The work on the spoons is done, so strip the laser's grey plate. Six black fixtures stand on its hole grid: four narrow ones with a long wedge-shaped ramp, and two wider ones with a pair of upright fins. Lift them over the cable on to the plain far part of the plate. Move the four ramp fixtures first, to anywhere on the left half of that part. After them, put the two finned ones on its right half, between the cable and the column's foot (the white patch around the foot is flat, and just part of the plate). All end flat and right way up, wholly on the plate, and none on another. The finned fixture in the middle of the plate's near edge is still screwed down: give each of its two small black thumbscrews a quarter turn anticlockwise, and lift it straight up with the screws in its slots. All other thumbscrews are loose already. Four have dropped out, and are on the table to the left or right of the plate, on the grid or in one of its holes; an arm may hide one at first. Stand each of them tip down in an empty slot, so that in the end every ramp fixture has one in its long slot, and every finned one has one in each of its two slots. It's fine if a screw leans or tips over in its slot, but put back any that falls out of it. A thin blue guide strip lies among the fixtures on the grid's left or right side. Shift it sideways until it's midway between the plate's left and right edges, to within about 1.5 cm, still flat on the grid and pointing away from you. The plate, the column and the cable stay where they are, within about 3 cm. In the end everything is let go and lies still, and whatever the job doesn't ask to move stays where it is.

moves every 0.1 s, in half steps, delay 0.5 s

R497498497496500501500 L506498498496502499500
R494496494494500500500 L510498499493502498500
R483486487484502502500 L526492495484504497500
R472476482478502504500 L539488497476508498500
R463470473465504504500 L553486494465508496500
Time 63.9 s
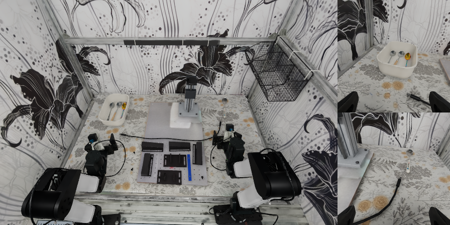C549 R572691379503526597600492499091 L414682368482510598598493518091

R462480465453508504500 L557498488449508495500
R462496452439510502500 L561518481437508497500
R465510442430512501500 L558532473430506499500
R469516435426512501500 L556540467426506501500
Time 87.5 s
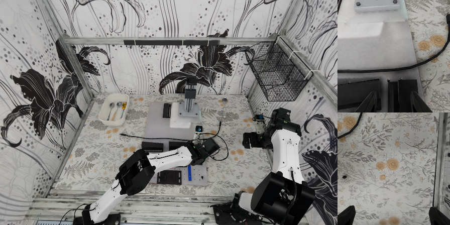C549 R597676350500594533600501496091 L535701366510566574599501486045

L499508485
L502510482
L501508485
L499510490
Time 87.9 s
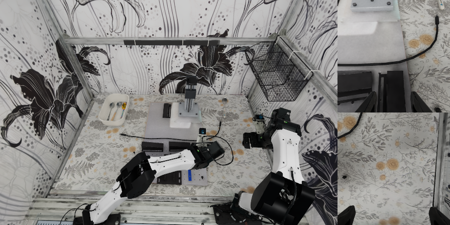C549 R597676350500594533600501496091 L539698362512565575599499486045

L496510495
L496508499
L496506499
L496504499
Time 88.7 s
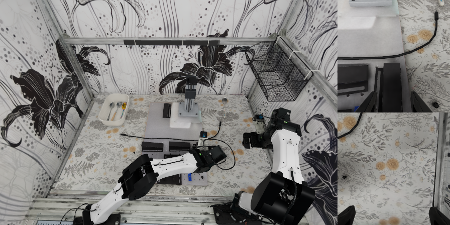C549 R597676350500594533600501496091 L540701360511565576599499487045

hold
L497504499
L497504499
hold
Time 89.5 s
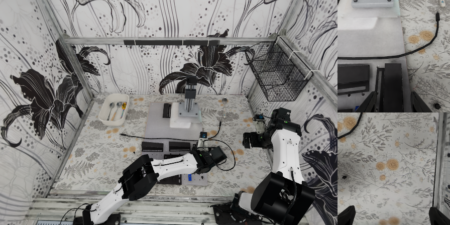C549 R597676351501594533600501496091 L540701360510563577599500488045

L500512500
L500526500
L502536499
L502540499
L504540499
L506524500
L507510502
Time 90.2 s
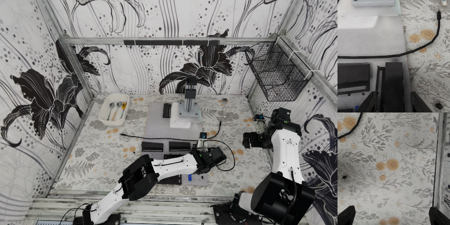C549 R597676351501594533600501496091 L539703360509564577599500488045

L507498502
L505496502
L503496501
hold
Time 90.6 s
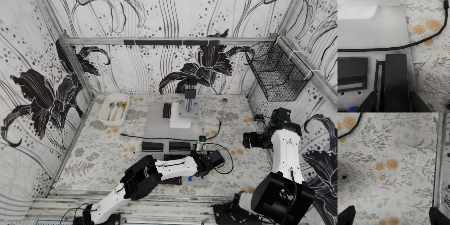C549 R597676351501594533600501496091 L539710359508564576599502488045

L500498500500500500495
L500498500500500500495
L500498500500500500490
L500498500498500501490
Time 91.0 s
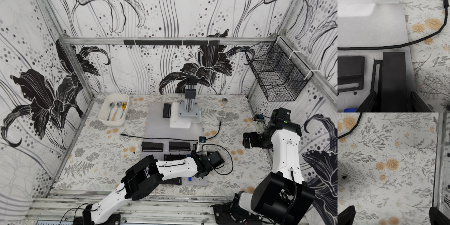C549 R597676351501594533600501496091 L539710359509564576599500488045

L500498500500500500490
L500498500500500500490
L500498500498500501490
L500498500500500500490
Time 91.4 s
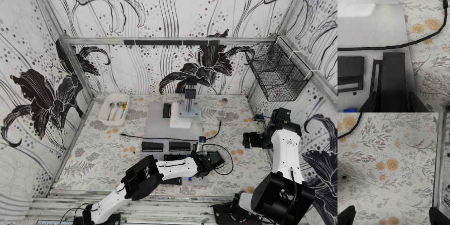C549 R597676351501594533600501496091 L539710359509564576599500488037

L500498500500500500495
L500498500498500501495
L500492500500500500495
L500488500500500500505
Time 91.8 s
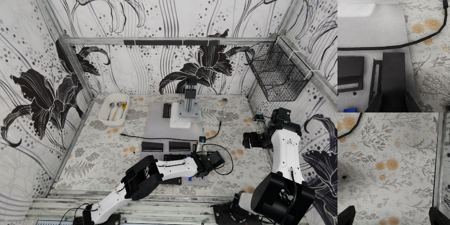C549 R597676351501594533600501496091 L539710359509564576599500488029

L500472500
L500456500
L501432502
L503410503
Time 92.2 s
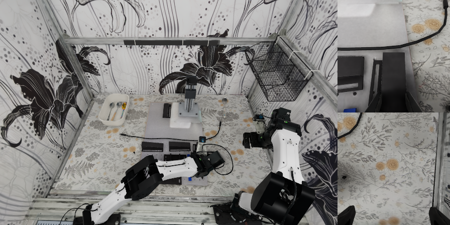C549 R597676351501594533600501496091 L539710359509564576599500488029

L504392505502502493500
L500380506502502493500
L486382520504502492500
L476388534503502490500
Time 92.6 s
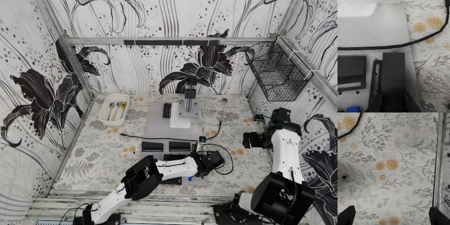C549 R597676351501594533600501496091 L538709359507565576599503488029

L457412558504500492500
L445432572502500493500
L446452570
L451460566502504495500
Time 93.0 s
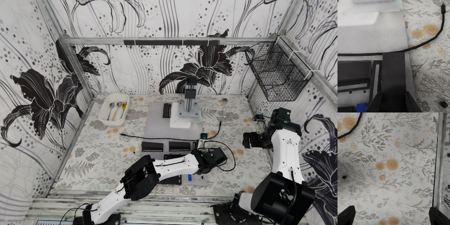C549 R597676351501594533600501496091 L539700359507565576599503488029

L459458565504508492500
L462452566507508489500
L478446552506508487500
L478442557508508487500
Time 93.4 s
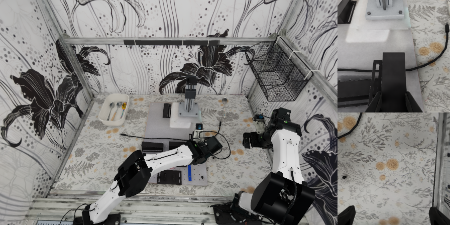C549 R597676350501594533600501496091 L530694369504565576600504492029

L474444560508508487500
L464446568508508487500
L472446554509506488500
L471446557509506488500
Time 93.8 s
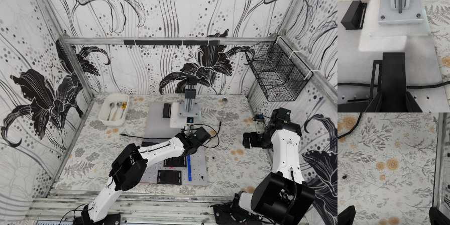C549 R597676350501594533600501496091 L521695379502566575600506493029

L472444559511508488500
L466446567511508488500
L474446554509508488500
L470446559509506490500
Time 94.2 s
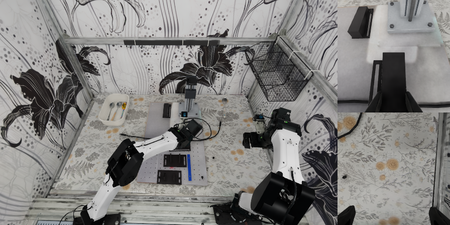C549 R597676350501594533600501496091 L514695388502567575600505493029

L473448562509508490500
L468446573511508490500
L481448562512508487500
L477456567511508490500
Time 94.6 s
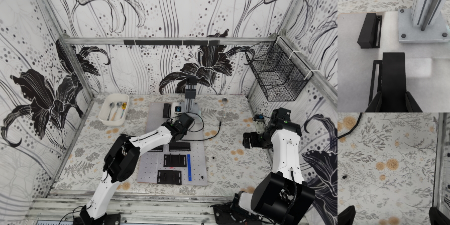C549 R597676350501594533600501496091 L507695397502567575600504494029

L475466568510508492500
L470468578510508492500
L478476563508508493500
L474480564508508493500
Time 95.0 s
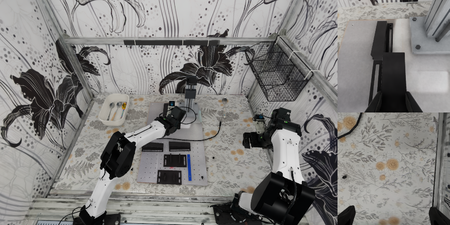C549 R597676350501594533600501496091 L499692405502566575600503495029

L475480568509510495500
L470476578509510495500
L478476563509508495500
L469480564507506495500
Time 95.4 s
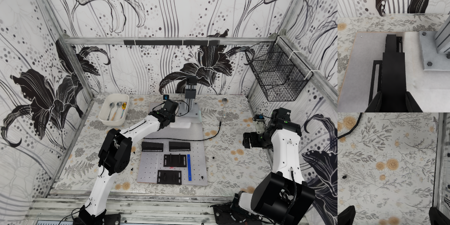C549 R597676350501594533600501496091 L492690414502565576600502496029

L469486562505508496500
L466488571505508496500
L459504572505508496500
L456516568504508499500
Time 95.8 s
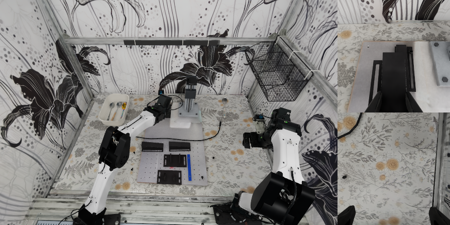C549 R597676350501594533600501496091 L487690423503564577600501496029

L475514545504508499500
L494524530504510499500
L507526519505510496500
L513522519507510495500
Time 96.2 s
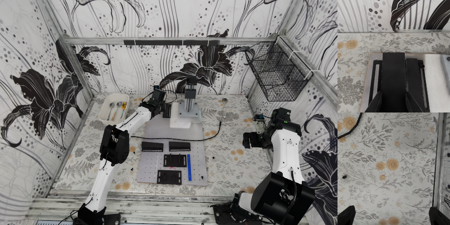C549 R597676350501594533600501496091 L479690434502563578600500497029

L512528517507510495500
L514530514507508495500
L515526512508508497500
L514516514509508497500
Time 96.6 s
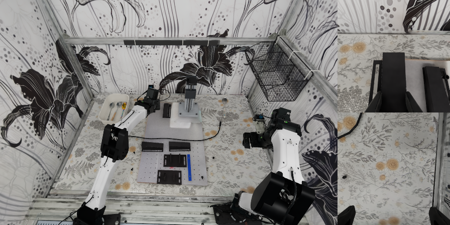C549 R597676350501594533600501496091 L473696439501565576600501497029

L514506514509508495500
L512504515509508495500
L514506514509508495500
L513510512509508497500
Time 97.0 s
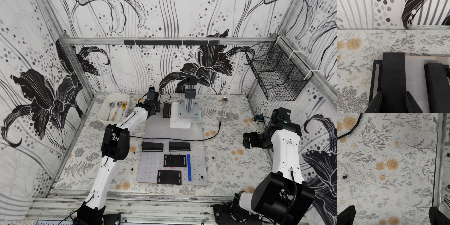C549 R597676350501594533600501496091 L473702439502565576600501496029

L512510511508506497500
L512508511508506497500
L511502513507506495500
L509498514509506495500
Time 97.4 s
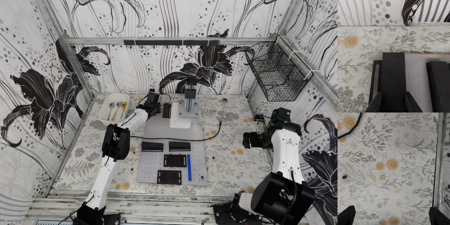C549 R597676350501594533600501496091 L474704439503565576600501496029

L508496512507506495500
L512494511508506497500
L512494511508506497500
L510494511507506495500
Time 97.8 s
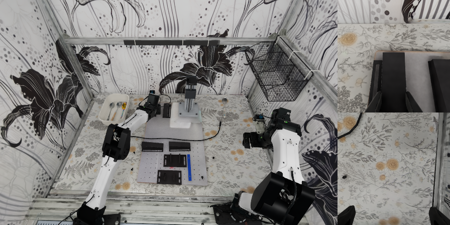C549 R597676350501594533600501496091 L474707439502565576600501496029

L508494512507506495500
L510494509508506497500
L508498506504504499500
L505498502
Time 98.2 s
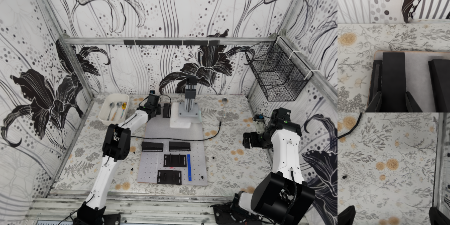C549 R597676350501594533600501496091 L474707439503565576600501496029

L503496501
L501494502
L501494502
L501494502
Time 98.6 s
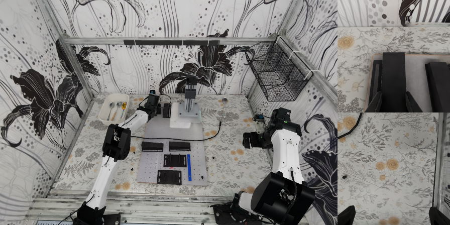C549 R597676350501594533600501496091 L475706440505562578600500494029

L501494502
L501494502
L501494502
L501494502
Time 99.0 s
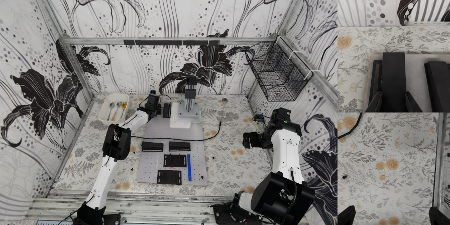C549 R597676350501594533600501496091 L475707440506562578600500493029

L500496500
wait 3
L497506499
L497510499
L497514497
L499520496496500501500
L499524496
L499528496
L499526496
L499524496496500501500
L499518496
L499516496
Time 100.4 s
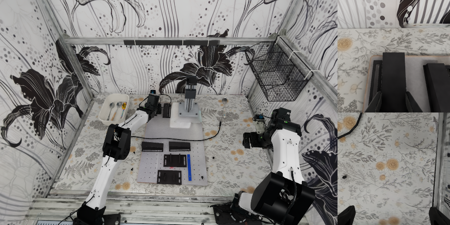C549 R597676350501594533600501496091 L475707441506562578600499493029

L499512496
L499510498
L499510498
L499510498
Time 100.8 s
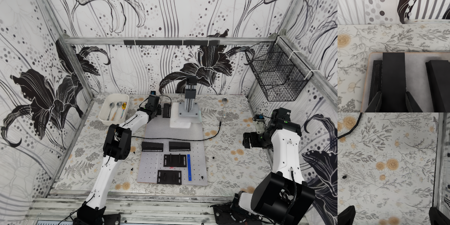C549 R597676350501594533600501496091 L475709440505563577600500493029

L499510498
L499508498
L499506498
L499504498
L499504498
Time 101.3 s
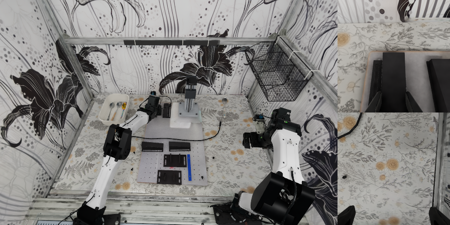C549 R597676350501594533600501496091 L475710440505564577600500493029

L499504498
L499504498
L499504498
L499504498
L499504496
L499504496
L499504496
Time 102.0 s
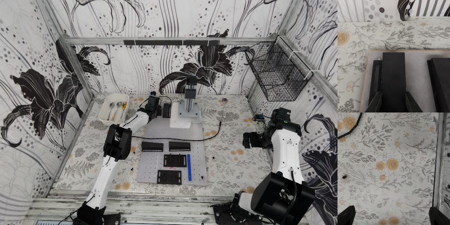C549 R597676350501594533600501496091 L475710440505564577600500493029

L499504496
L499504496
L499504496496500501514
L499504496496500501509
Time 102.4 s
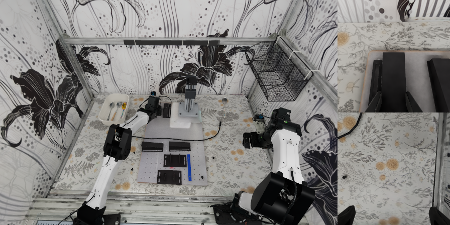C549 R597676350501594533600501496091 L475710441505563577600500493029

L499502498498500501505
hold
L501494504
L501494504
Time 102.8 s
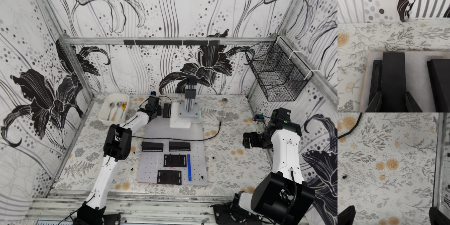C549 R597676350501594533600501496091 L475710440505563577600500493032

L501494504
R494502502500496500500 L501488504
R487504505500494500500 L501482504
R468508507500484500500 L501466502
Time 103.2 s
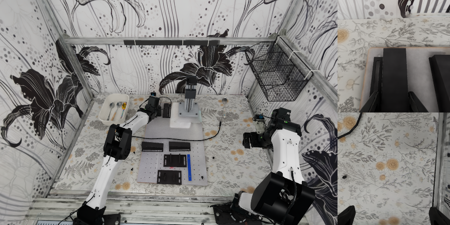C549 R597676350501594533600501496091 L475711440505565576600501493038

R453512510500474500500 L501448502
R429518515500462500500 L500422500
R416524515500454500500 L499398498
R436520510502464499500 L500402500506502498500
R436518512503464501500 L488392483503502497500
R429518515503460501500 L478382467502504495500
R437516514503466501500 L479392469503504497500
R438518511501466504495 L468406458501504497500
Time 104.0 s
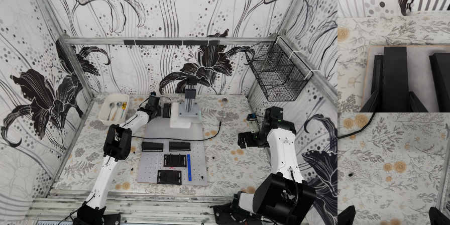C549 R588678353496595532599500512091 L474710439504567574600502493038

R446522509501470504495 L461428448497506499500
R438526511499466503490 L453450427492508501500
R448522508499472503490 L466446453497508499500
R450520509499474503490 L468436456501508497500
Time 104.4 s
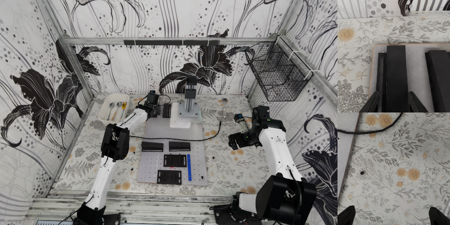C549 R578679355491595531595499531091 L473702434505570572600501492038

R450518509501472502490 L468436450499510498500
R440520511501466504490 L458444430496510499500
R450518507501472504490 L464442447499508498500
R448518510501472504490 L464442445497508499500
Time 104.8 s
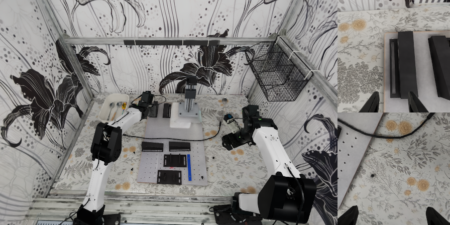C549 R571681356486595529590499544078 L466700424506575566599501490038

R444518509499470503490 L464448439496510499500
R436520510499466503490 L456456424490512501500
R448514510501472504490 L463458437494510500500
R450506514504472505492 L464456439494510500500
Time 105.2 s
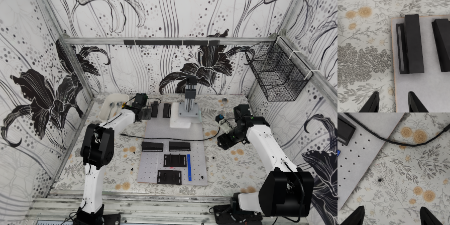C549 R564682358483595527583499556064 L460697415508578562599501487038

R445504517506470504500 L463460430492510501500
R435506519503466503500 L456464418489512504500
R444506516504470505500 L464464434492510503500
R448504514504472505500 L464464434492510503500
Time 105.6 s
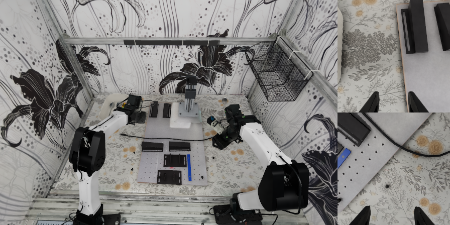C549 R556686358479595522574501567049 L454694405510582557599500483038

R445506513504470505500 L462468429492510501500
R435506514503466503500 L455472414488512502500
R443506514501470504500 L462470429491510503500
R445506513502470506500 L465468430491510503500
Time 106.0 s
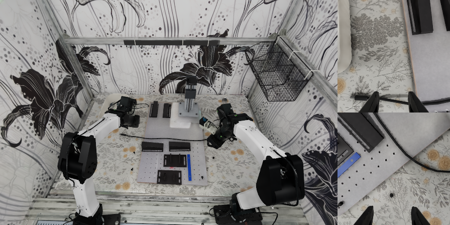C549 R549687360476595519565500576045 L448691395510585551598500480038

R445506511502470506500 L465472423489512504500
R436510510502466506500 L455476410486512503500
R443508507501470504500 L463476424488510502500
R436510510501464504500 L465476425488510502500
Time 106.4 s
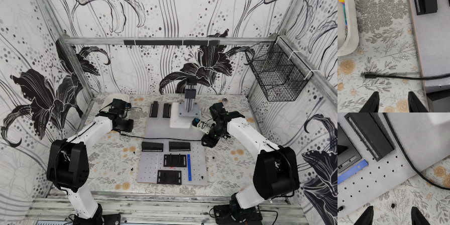C549 R542689362474595516554500584045 L441689385511588546597500477038

R426512513501458504500 L466480421488512502500
R431510509500464506500 L470486428488510502500
R426514507499460504500 L476482438492510503500
R425514505498458505500 L486482454494510502500
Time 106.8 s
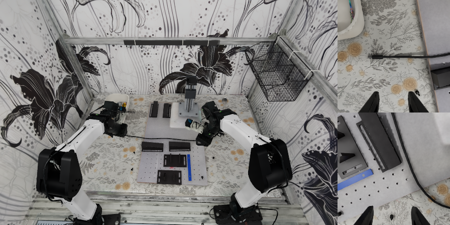C549 R535690364472595513542500591045 L435687375511591540597500474038

R434512504499462504500 L491488463496508501500
R444522497497466503500 L495488474
R456526490494470502500 L497488480
R458526494495474504500 L499486485
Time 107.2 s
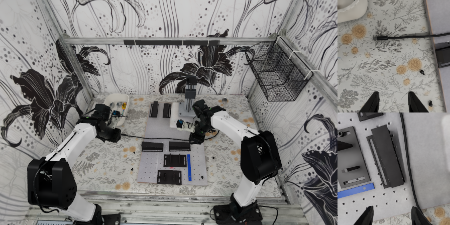C549 R526692367470595508526500597045 L430685367510593534596500471038

R466522493495478504500 L500486487
R473522490495484504500 L500486487
R476520492497486503500 L499488490
R476522493497488503500 L499494492
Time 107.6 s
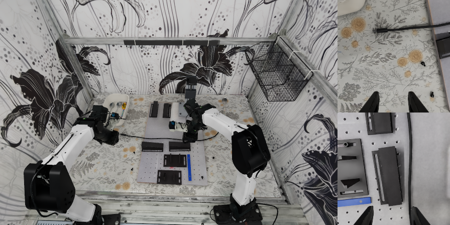C549 R517694369468595504510499600045 L429685364510594532595500468038

R476522493497488503500
R479520495498490505500
R481518494498492505500
R483520493498494505500
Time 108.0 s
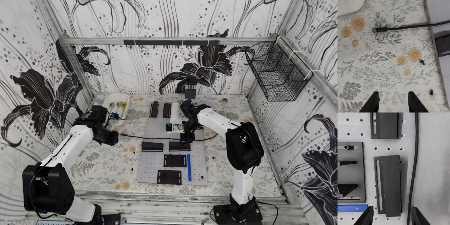C549 R514698370468595501503500600045 L429684363511594533595500468038

R486520490497494503500
R487520488495494504500
R490520484494494502500
R491520482492494503500
